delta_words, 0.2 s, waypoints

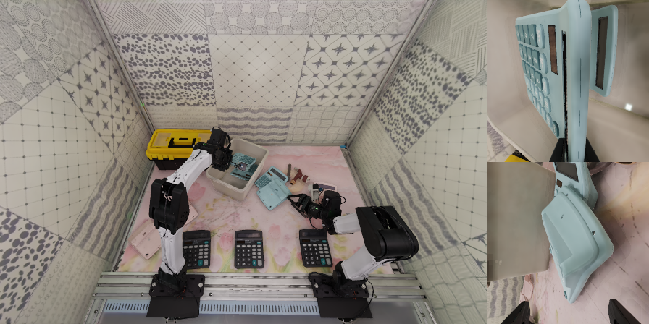R 227 823 442, -72 39 58, 45 89 -4, 66. L -72 730 602, 28 83 48, -37 55 -75, 14. Camera 883, 0 77 64, 100 0 0

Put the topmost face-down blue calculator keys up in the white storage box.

R tipaway 0 open 1 L right 1 down 10 near 1 tipnear 2 close 14
